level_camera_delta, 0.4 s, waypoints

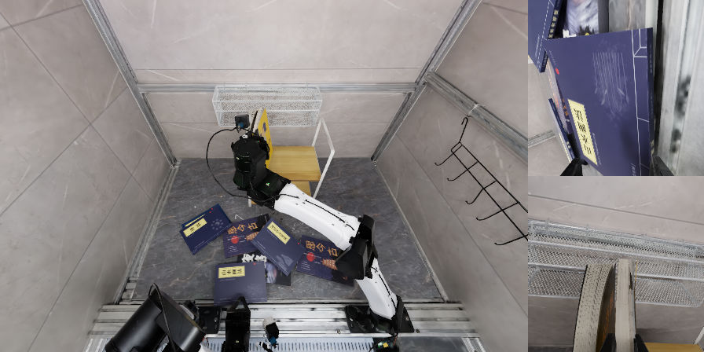R -28 378 497, 12 -4 99, 98 -17 -13, 12. L -71 748 82, 3 59 81, -2 81 -58, 47. Camera 801, 0 76 65, 100 0 0

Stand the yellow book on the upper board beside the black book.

R498509502499502502488 L500500500500500500499
